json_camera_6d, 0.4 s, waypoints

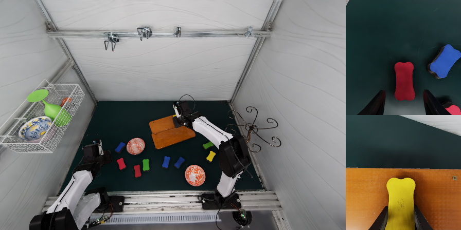R 33 35 905, -24 4 97, 93 -29 24, 30. L -413 247 857, -18 2 98, 96 -22 18, 53. Camera 879, 1 -64 -76
{"right": {"position": [0.033, 0.035, 0.905], "rotation": [-0.293, -0.956, -0.031, 0.925, -0.291, 0.244], "gripper": 0.030}, "left": {"position": [-0.413, 0.247, 0.857], "rotation": [-0.223, -0.975, -0.018, 0.958, -0.222, 0.184], "gripper": 0.053}}

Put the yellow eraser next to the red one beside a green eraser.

{"right": {"position": [0.037, 0.033, 0.873], "rotation": [-0.269, -0.963, 0.012, 0.941, -0.260, 0.216], "gripper": 0.017}, "left": {"position": [-0.413, 0.247, 0.857], "rotation": [-0.223, -0.975, -0.017, 0.958, -0.222, 0.184], "gripper": 0.052}}
